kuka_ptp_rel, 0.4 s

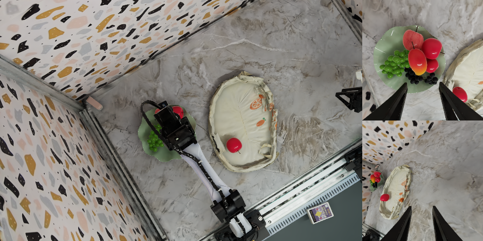R joints -4 49 38 -35 -24 20, 261 -260 172, 69 34 -64, -4 -86 -50, 38. L joints 4 122 117 -75 4 7, 453 330 151, 20 -7 -98, -6 -100 6, 59. Camera 335 385 1430, 11 -7 -99, -50 -86 0

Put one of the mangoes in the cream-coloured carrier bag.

R: GRIP(38.1)
L: PTP_REL {A1 0.94, A2 2.34, A3 3.54, A4 -1.04, A5 0.39, A6 -1.01}
L: GRIP(57.6)
